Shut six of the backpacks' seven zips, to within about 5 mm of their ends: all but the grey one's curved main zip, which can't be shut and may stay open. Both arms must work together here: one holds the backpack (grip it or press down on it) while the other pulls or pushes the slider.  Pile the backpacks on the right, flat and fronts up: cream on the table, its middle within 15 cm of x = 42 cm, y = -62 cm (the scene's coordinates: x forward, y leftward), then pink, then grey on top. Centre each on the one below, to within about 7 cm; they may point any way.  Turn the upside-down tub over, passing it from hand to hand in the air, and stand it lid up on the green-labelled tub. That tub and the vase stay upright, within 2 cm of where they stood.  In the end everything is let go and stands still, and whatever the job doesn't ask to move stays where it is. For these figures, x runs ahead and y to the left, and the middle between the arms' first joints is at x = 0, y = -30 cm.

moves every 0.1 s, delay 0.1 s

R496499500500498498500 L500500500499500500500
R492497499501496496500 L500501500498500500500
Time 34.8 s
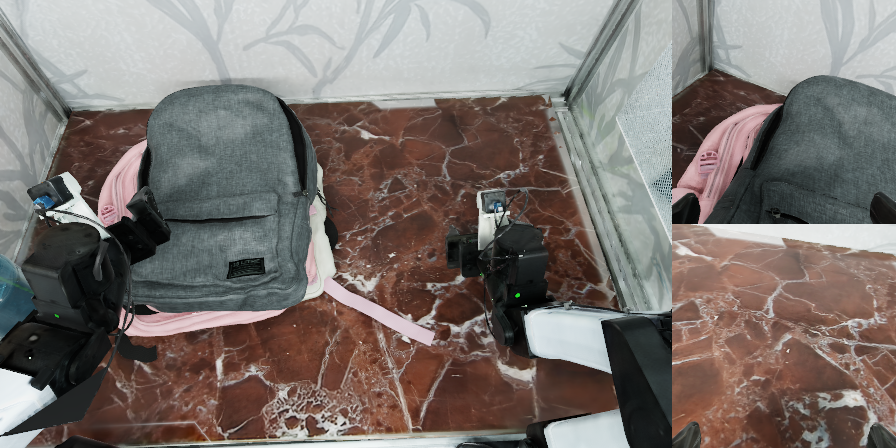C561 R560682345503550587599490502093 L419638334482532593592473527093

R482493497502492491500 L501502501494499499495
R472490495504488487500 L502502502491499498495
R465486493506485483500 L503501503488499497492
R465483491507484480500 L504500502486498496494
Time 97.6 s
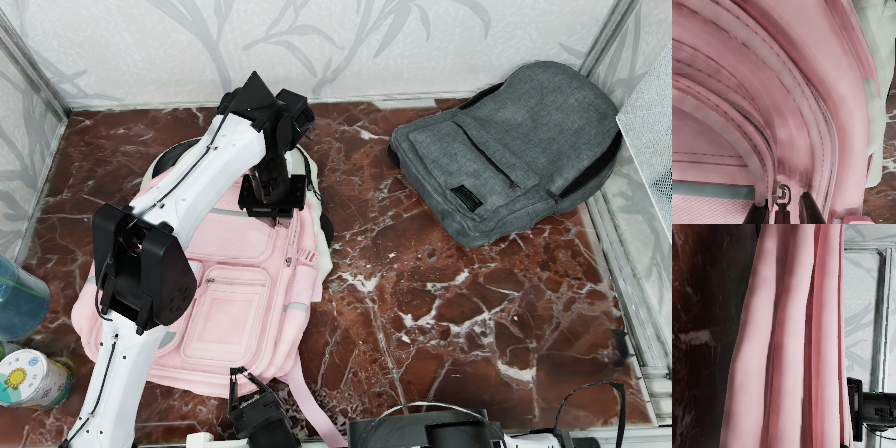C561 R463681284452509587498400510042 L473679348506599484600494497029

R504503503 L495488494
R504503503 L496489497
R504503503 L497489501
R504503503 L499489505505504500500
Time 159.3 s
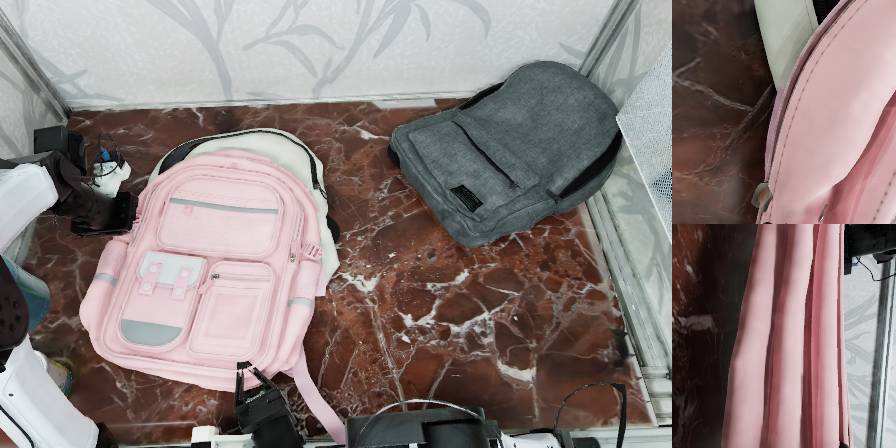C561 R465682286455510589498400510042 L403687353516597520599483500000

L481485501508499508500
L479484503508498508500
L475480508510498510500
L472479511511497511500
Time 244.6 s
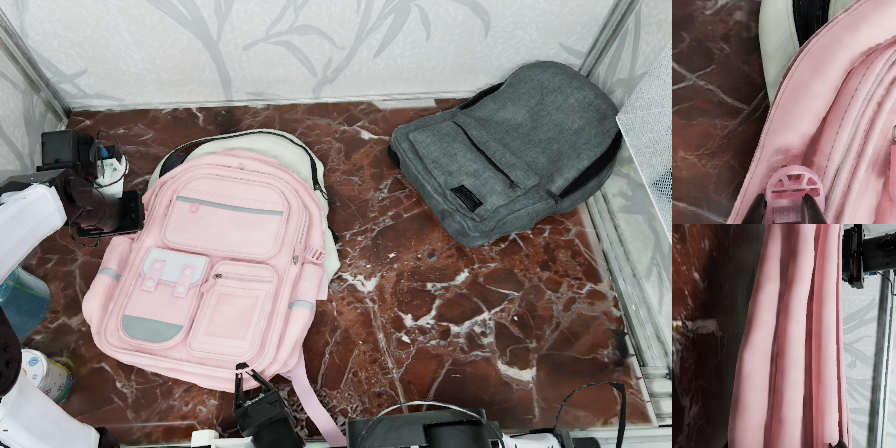C561 R465682285454510588497401510041 L406678353506594535599491507022

L499502494496505500500
L500506492496502499500
L499505494497501499500
L499505495
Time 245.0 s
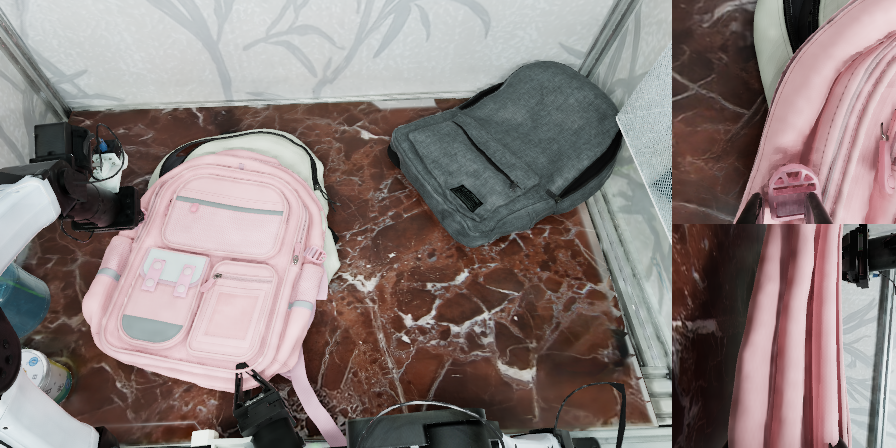C561 R465682285454510588497401510041 L406678353508594533600491503022

L498504496
L498504496
L499504497
L500503498
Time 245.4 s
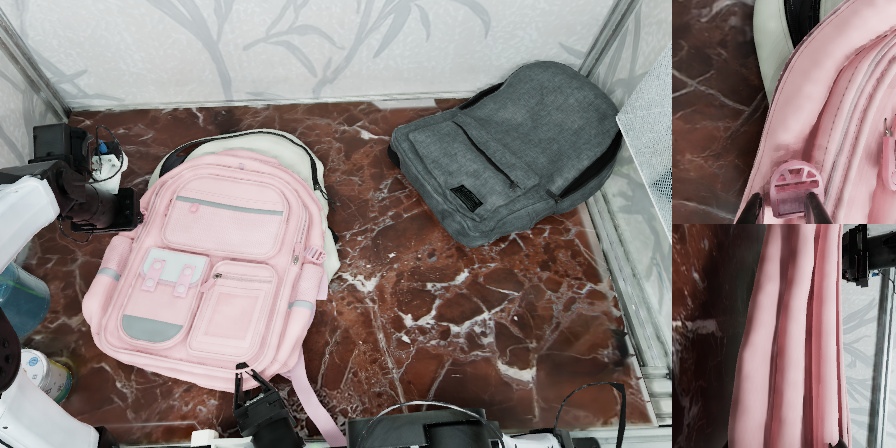C561 R465682285454510588497401510041 L406678352508594532599490503022

L500502498
L500502498
L500501499
L500501499
L500501499
L500501499
L500501499
hold
L500502499500503500500
L500502499500507500500
L500502499500513500500
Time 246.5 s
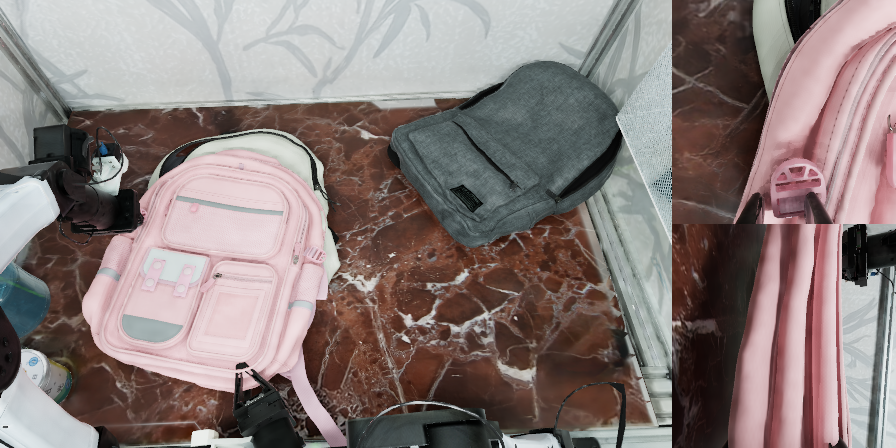C561 R465682285454510588497401510041 L406679352509594532599490501022

L501503499501518500500
L501504499501522500506
L502503500502523499506
L503505501502518499500
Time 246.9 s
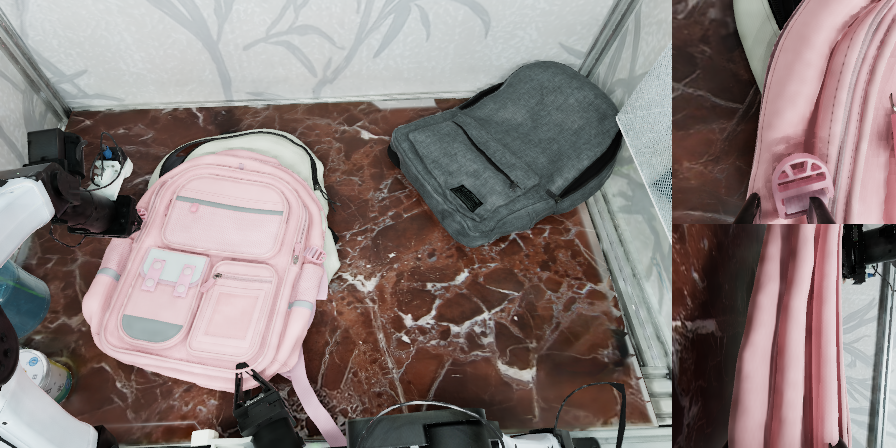C561 R465682285454510588497401510041 L405681351515595529598489485027

L504504502502512500500
L504503503502507500500
L504504503502505500500
L503505503502503500500
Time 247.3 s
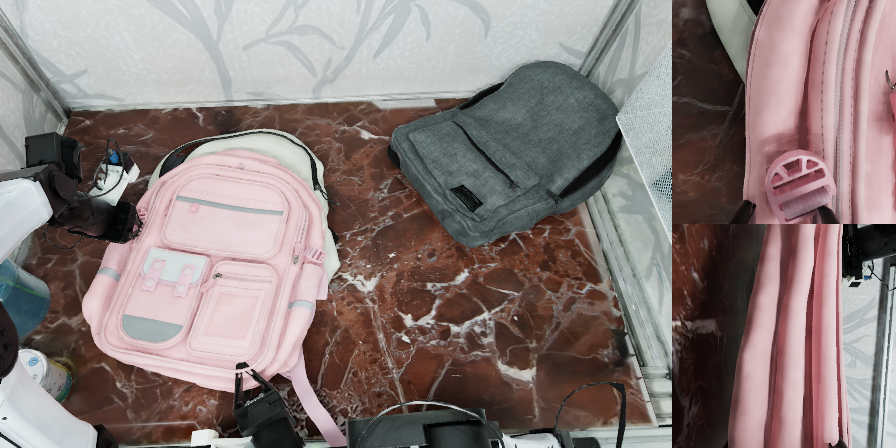C561 R465682285454510588497401510041 L406683350517595527597489476027

L504504503502502499495
L504501503502501499495
L504499503503501500492
L505498503503501500492
